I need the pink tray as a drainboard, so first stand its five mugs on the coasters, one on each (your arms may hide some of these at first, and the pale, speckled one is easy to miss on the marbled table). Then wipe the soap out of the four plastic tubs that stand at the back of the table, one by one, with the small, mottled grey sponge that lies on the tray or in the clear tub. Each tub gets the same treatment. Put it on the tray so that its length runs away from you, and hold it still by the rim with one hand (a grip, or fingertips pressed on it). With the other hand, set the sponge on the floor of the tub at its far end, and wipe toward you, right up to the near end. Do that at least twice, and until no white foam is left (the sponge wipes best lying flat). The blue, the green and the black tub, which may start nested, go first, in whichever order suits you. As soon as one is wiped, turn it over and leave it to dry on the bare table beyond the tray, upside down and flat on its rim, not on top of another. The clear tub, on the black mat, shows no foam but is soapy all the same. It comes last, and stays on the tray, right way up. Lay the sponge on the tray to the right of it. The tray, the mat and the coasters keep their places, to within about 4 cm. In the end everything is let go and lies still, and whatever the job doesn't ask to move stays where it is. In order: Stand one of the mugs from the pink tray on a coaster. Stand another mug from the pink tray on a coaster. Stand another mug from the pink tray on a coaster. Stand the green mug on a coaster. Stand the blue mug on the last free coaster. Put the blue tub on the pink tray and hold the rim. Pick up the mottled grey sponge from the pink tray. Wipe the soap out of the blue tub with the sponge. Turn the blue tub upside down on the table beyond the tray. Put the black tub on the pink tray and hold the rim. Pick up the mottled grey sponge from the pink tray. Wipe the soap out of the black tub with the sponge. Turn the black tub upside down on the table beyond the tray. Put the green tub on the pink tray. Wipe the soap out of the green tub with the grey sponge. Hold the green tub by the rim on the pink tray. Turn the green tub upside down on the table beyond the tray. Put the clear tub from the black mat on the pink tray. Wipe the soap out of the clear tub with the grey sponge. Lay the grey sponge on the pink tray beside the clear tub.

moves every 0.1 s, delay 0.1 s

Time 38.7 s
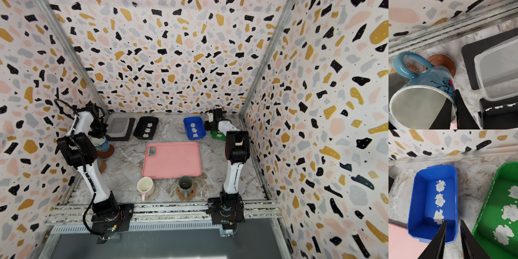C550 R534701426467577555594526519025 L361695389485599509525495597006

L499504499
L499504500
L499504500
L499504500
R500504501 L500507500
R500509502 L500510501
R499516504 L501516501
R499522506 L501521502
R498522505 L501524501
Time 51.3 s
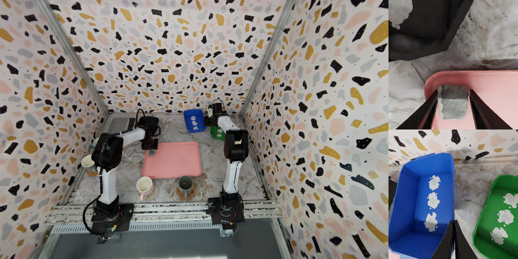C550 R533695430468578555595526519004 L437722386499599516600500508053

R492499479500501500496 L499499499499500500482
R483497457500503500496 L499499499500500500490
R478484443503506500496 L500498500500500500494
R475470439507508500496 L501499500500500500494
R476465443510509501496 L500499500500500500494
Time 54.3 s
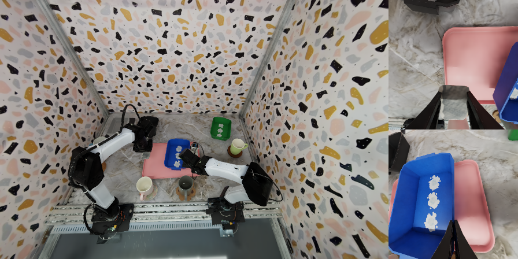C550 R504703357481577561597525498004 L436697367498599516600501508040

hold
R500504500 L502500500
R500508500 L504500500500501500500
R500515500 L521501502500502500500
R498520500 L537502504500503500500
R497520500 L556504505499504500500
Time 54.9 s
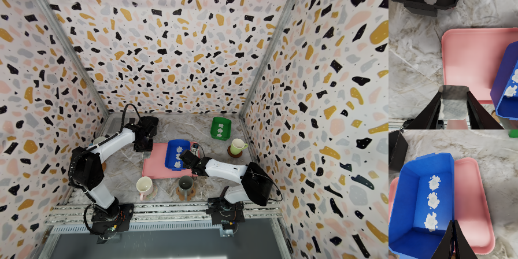C550 R505706357481577561597525498004 L439695367499598518600500507040

R496516501 L563510504496503501500
R495510502 L563514502495501503500
R495507502 L562514501495500503500
R497507501 L559513500495499504500
R498508501 L557513500495499504500
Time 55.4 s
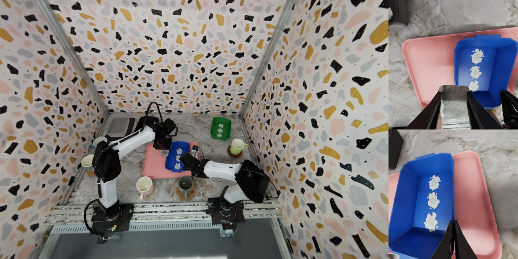C550 R504711357481577561597525498004 L468694372503598520600497498040

R499508500 L544514499495499505500
R500508499 L530515496494498506500
R501508498 L509516493494497507500
R502508498499499497496 L498515492494498506500
R502508498498499497496 L490515493494498506500
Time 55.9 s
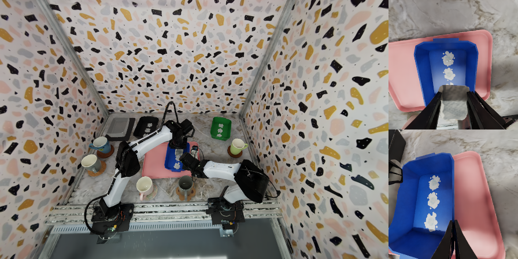C550 R503711358480576562596527498004 L488695373505598520600496496040

R502508498498499497496 L491514495495498506500
R502508498498499497496 L492514496496498505500
R503508497498499497496 L493514497496498505500
R503508497498499497496 L495513498497499504500
R504508496497499497496 L496511498497499503500
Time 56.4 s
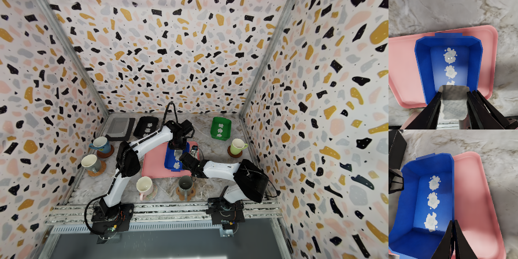C550 R503711358479575563596528498004 L486696372502598518600499498040

R504508496497499497496 L497506499
R504508496497499497496 L498501500
R503508496497499497496
R503508495497499497496
R503508495497499497496
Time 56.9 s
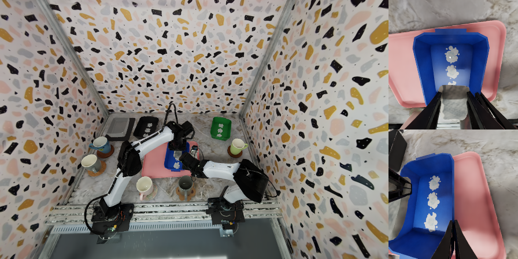C550 R503711358479575563596528498004 L486698371499599516600501498040

R504508496497499497496
R504508496497499497496
R504507496497499497496 L500510507
R503507495497499497496 L499520514
R503505495497499497496 L499539527
R504503496497499497496 L500554537500502500500
R504502496497499497496 L502555534500503500500
R504502496497499497496 L505548528501504499500
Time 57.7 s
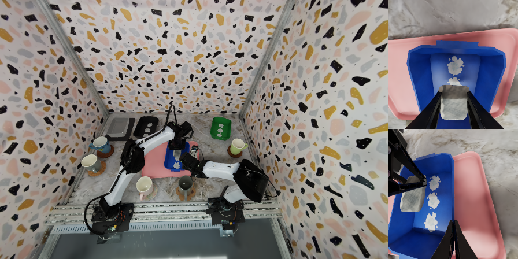C550 R503711358479575563596528498004 L483709379497599514600503501040

R503502495497499497496 L509529518503504497500
R503502495497499497496 L511516512504504496500
R503502495497499497496 L510511507503503496500
R504502496497499497496 L507511504502503497500
R503502496498499497496 L506509503501503498500
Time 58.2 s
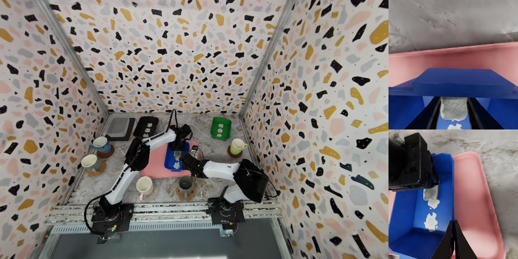C550 R503711358480576562596527498004 L483720384498599515600502500040

R502502497 L505508502
R501501497 L504507503
R502501498 L504507503
R502502498 L504507503
R502502498 L504506503
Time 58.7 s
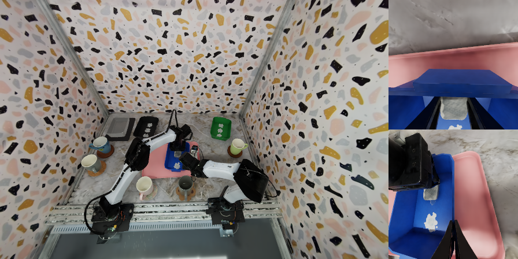C550 R503711358481576562596526498004 L484721384498599515600502499040

R502502498 L504506502
R502502498 L504506502
R502502498 L504507502
R501502498 L504506502
R501502498 L504506502
R502502498 L503506502
R501502498 L503506502
R501502498 L503506502
R501501498 L503506502
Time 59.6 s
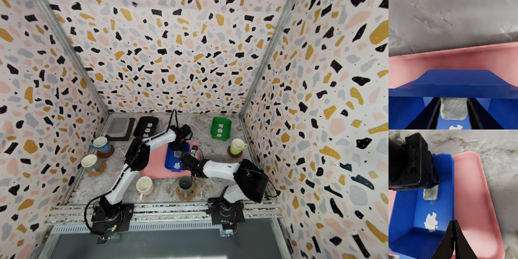C550 R503711358481576562597526498004 L484721384499599515600502497040

R501501498 L503506502
L503506502
L502506495
L501505488
L498503474499500499500
L494502461497500501500
L491501450495499502500
R501502501 L490500441492500503500
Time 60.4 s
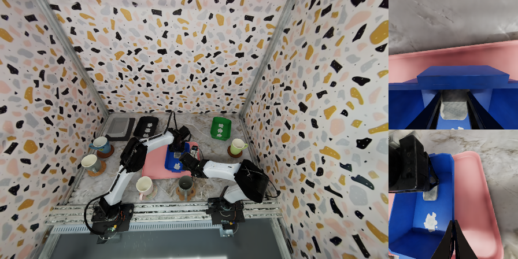C550 R504711357481577561597525499004 L483721381502598520600498498040

R501502502 L494500452492501503500
R501502502 L495499457493500502500
R500501502 L495500460493500501500
R500501501 L494500459492500501500
L494502460492501501500
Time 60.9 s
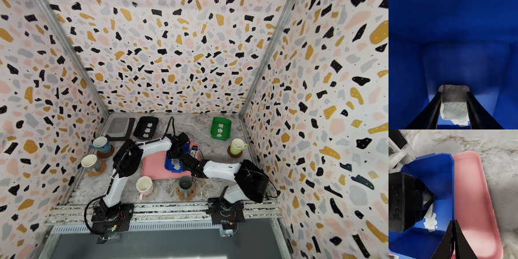C550 R504711357481577561597525499004 L480721369500598518600500499040

L495501463492501501500
L494503463491501501500
L495504465491501501500
L495506467491501501500
L495507466490501502500
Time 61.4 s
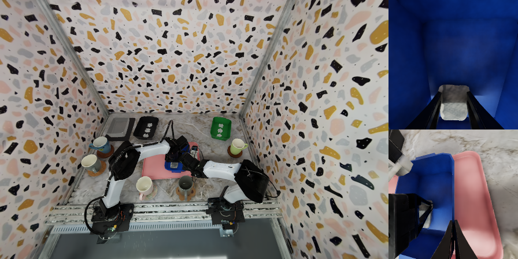C550 R504711357481577561597525499004 L479721364501598519600499499040

L494507465489501502500
L494507463488501502500
L493507462488501502500
L494507464487501503500
L494507466488501503500
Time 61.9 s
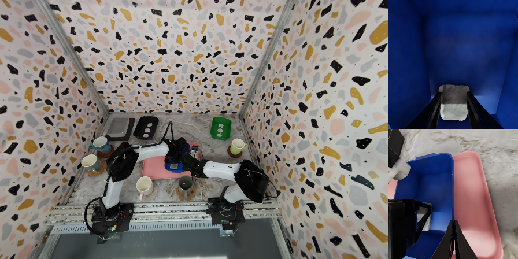C550 R504711357481577561597525499004 L479721362502598520600498499040

L494507468488500503500
L494507468488501503500
L500500500500500500500
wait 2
L501501495
L501501495
L500501496
L500501497
L500501497
L499501497
L499501497
L499501497
L499501497
L499501497
L499501497
L499500497
L499500497
L499500498
hold
L499500494498500500500
L499501489496500501500
L498502484494500501500
L497502479492500501500
L496502475491501502500
L496502473490501502500
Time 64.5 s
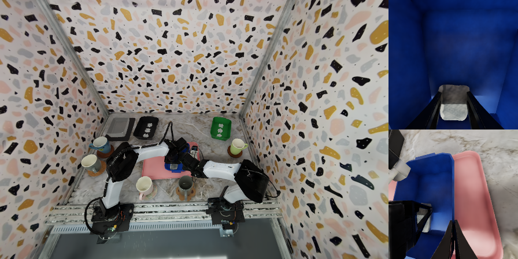C550 R504711357481577561597525499004 L479721362502598519600499499040

L495501473490500502500
L495502474490500502500
L494502474490500502500
L494502472489500502500
L494502472489500502500
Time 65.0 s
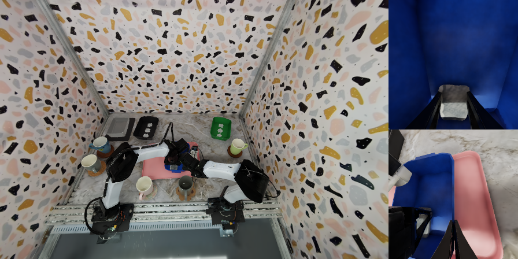C550 R504711357481577561597525499004 L479721359501599516600499498040

L494503473489500502500
L494503474489500502500
L494503474490500502500
L494503474490500502500
L500500500500500500500
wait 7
L501495505
L501489510
L503478523500500501500
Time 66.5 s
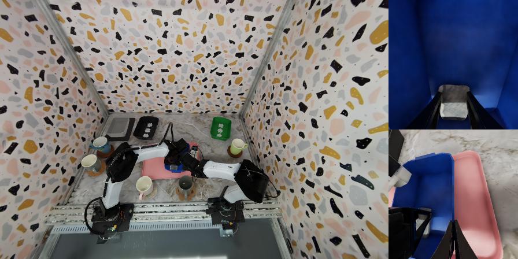C550 R504711357481577561597525499004 L479721359501599516600499498040

L506468534
L510469552503500500500
L510476563504500500500
L507493561503500501500
L504506553
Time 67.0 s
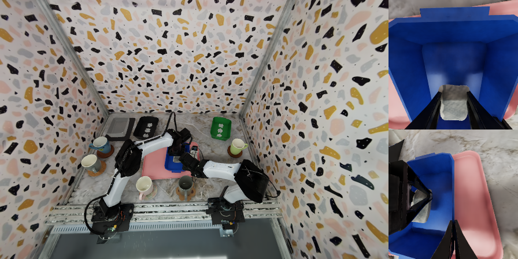C550 R504711357481577561597525499004 L484713373501599514600499498040

L500510535
L499509523
L499499515504500500500
L501492515506500498500
L502491516506499498500
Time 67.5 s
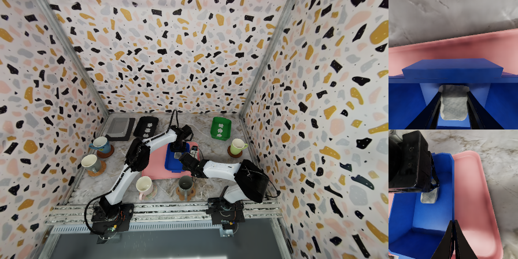C550 R504711357481577561597525499004 L484719380498599510600503497040

L502491516506499498500
L502491516506499498500
L502491517507499498500
L502492516506499498500
L500494513505499499500
L500495510504499499500
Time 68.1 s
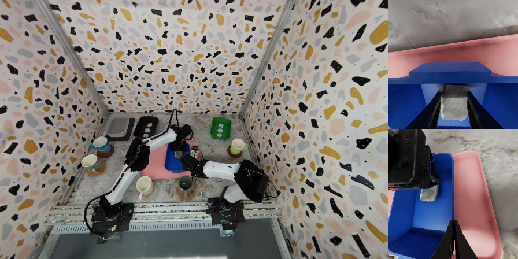C550 R504711357481577561597525499004 L485718382499599512600501497040

L500499506
L500500503
hold
hold
hold
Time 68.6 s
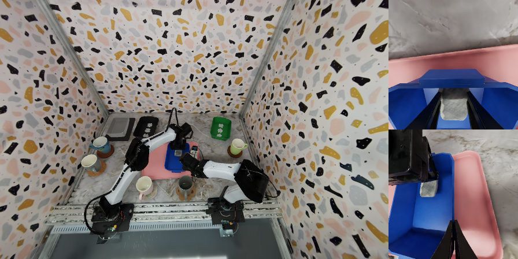C550 R504711357481577561597525499004 L485717384500599515600500498040

hold
L500503499
L500507499
L500514499
L499521498
L497522494497500501500
L497520492497500501500
L496516482497500501500
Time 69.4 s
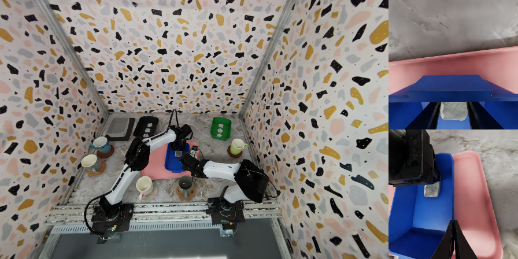C550 R504711357481577561597525499004 L485720385500599516600500498040

L494514471497500501500
L492513458495500501500
L488513448493500503500
L486515438490500504500
L487515434489500504500
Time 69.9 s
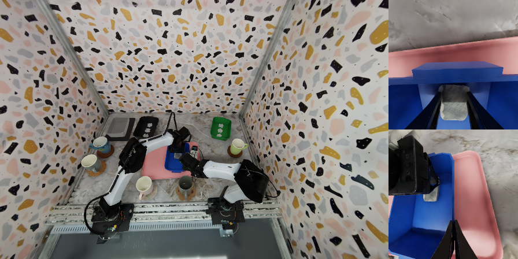C550 R504711357481577561597525499004 L484720380504598521600497498040

L490515446490500504500
L489515449488499504500
L489515451488499503500
L488515451487499503500
L487515448485500504500
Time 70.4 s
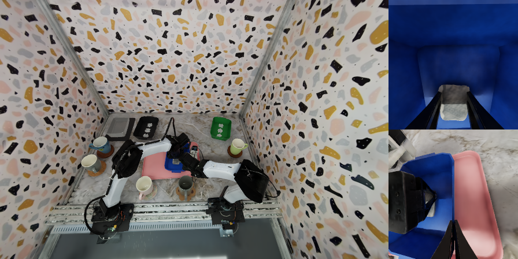C550 R504711357481577561597525499004 L482721370503597523600497498040

L488515451485500504500
L488515451485500504500
L487515452485500504500
L487516454485500504500
L487516454484500504500
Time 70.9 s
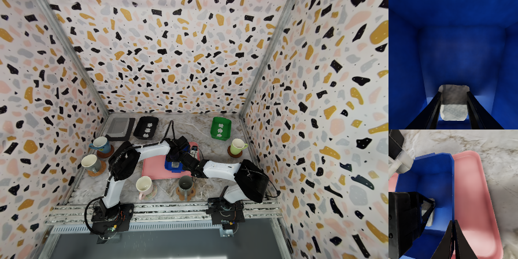C550 R504711357481577561597525499004 L481721365503597522600497498040

L487515454484500504500
L487515453484500505500
L487514455484501505500
L487514458484500505500
L487514459485500505500
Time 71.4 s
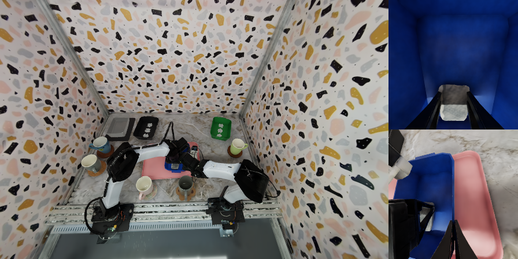C550 R504711357481577561597525499004 L481721363503598522600497498040

L487514460485500505500
L487514460485500505500
L500500500500500500500
hold
L500501498
L501501495
L501501495
L501501495
L501501495
L500501496
L499501497
L499501497
L499501497
L499501497
L499501497
L499501497
L499501497
L499501497
L499501497
L499501497
L499501497
L500501498
L500501498
hold
L499501496498501500500
L498501493497502501500
L497502485494505501500
L495503480492506502500
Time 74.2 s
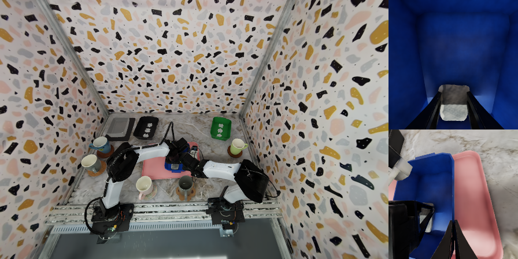C550 R504711357481577561597525499004 L481721362503598521600497498040

L495503478491506502500
L493503475490506502500
L493503473490506503500
L492505473490505503500
L491507474490505503500
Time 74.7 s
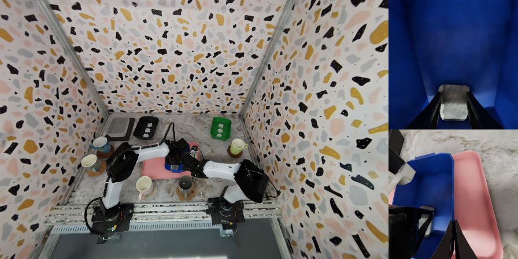C550 R504711357481577561597525499004 L481721359504598517600497492040

L491508474490504503500
L490510472489505503500
L490510470488505504500
L490510470488505504500
L490510470487505504500
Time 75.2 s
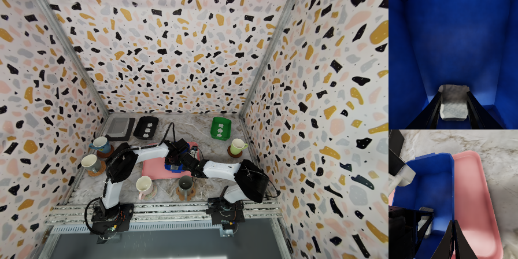C550 R504711357481577561597525499004 L481721359505598517599497491040

L489511470487505504500
L490511470487505504500
L490511470487505504500
L500500500500500500500
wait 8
L499495505499499501500
L498490510499498501500
L497479522499495502500
L497470532500494503500
L493456537501487503500
L487447536502482503500
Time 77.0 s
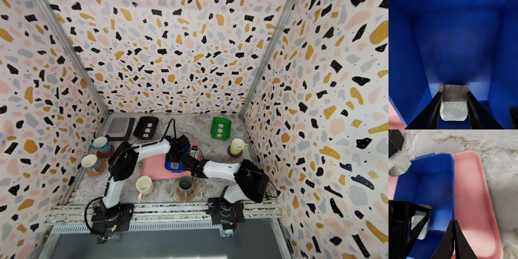C550 R504711357481577561597525499004 L482715362502599513600499493040

L472447524502475503500
L459452514501469504500
L439472503501466505500
L427479500503464503500
L421483499507463502500
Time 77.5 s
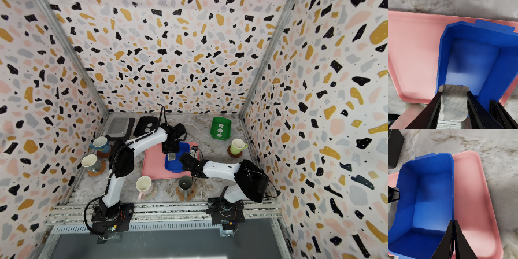C550 R504711357481577561597525499004 L471703367495600508597503522040

L423486503510463501500
L441498510511470500500
L457511513511477500500
L477524516511486500500
L489532518512492500500
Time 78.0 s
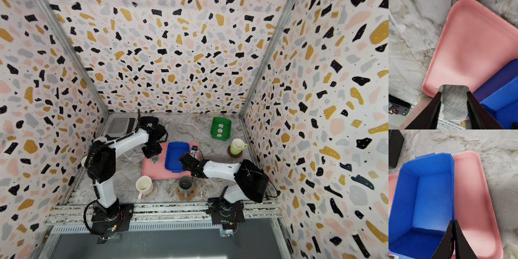C550 R504711357481577561597525499004 L445706361489599502583508556040

L497529521513495499500
L499526524513496499500
L500520525512497499500
L498518523510497500500
L497514521509497501500
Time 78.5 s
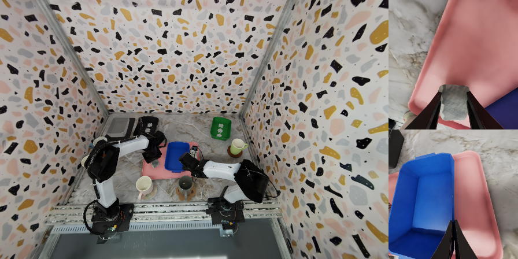C550 R504711357481577561597525499004 L445718361491599505581504559040

L496510519508497502500
L495506518508497502500
L494504516507497502500
L494503515507497502500
L494501515506497503500
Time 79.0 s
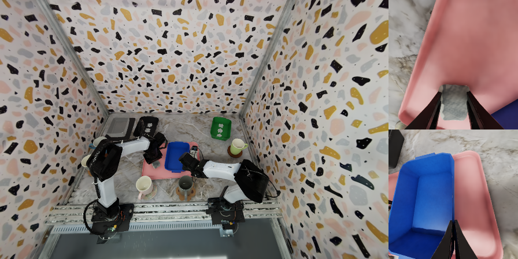C550 R504711357481577561597525499004 L445721362492599506581503559040

L494501514506497503500
L494500514506497503500
L493500514506497503500
L494501514506497503500
L495501512505498502500
L496501509503498501500
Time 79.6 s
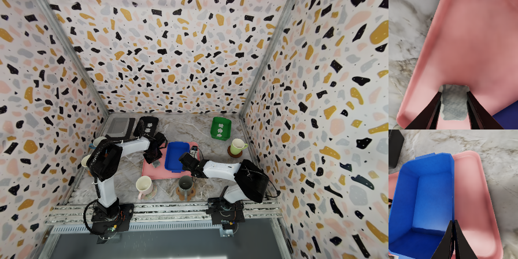C550 R504711357481577561597525499004 L445722364490599509580502559040

L496501507502499501500
L497501504
L499501502
hold
hold
L499500501500500500520
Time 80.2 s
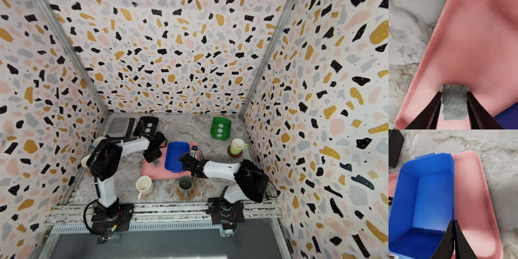C550 R504711357481577561597525499004 L444722365490599511580501560040

L499500501500500500520
L501501501500500500513
L503501499
L503501499
L503501499
L503501499
L503501499
L503489499
L503478499
R498496502 L505455499502501499500
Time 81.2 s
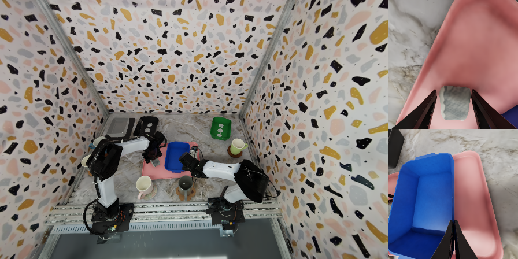C550 R504711357481577561597525499004 L443721366489599512579502561059

R497491503 L507433497504502500500
R496473505 L512418492509504500500
R495457505 L515408487515506501500
R496438505 L518408481518508501500
R495423506502502505496 L517411480519507502500
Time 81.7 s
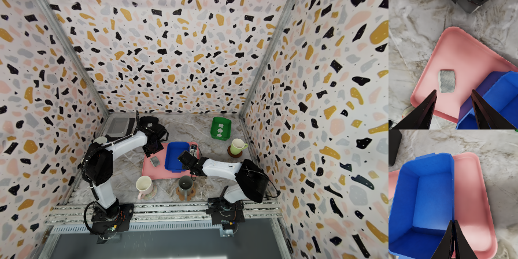C550 R504708356485580558598519500004 L448700368490597523582495558059

R493413509505503510496 L515414483520506503500
R491410512506504513496 L514415484521506503500
R492425515502507520496 L513414484522506503500
R492439518499509527496 L511413484522506503500
R490452521496511536496 L511414485523506503500
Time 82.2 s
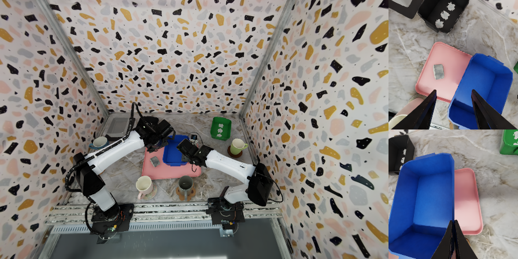C550 R504687358483582554598521498004 L460671364492587548588484545059

R484455523495512543496 L511416485523506503500
R476452525496513548496 L517428487523506503500
R470449528498513552496 L524440491523506504500
R468447530499513553496 L537461496522505505487
R469446531499513553496 L548474501522505506487
